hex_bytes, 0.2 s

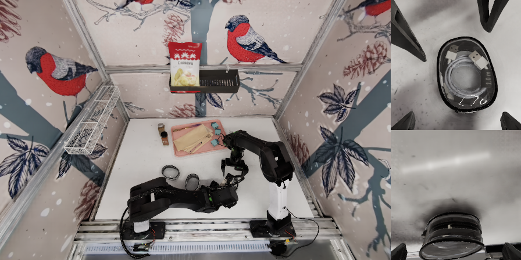R 204 839 378, -5 90 -44, 98 -3 -18, 91. L 146 830 292, 42 71 56, 81 0 -59, 87. Camera 887, 0 76 65, 100 1 0

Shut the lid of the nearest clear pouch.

7E48078B07EA7A77FC0027317957CD75C8D78E715C
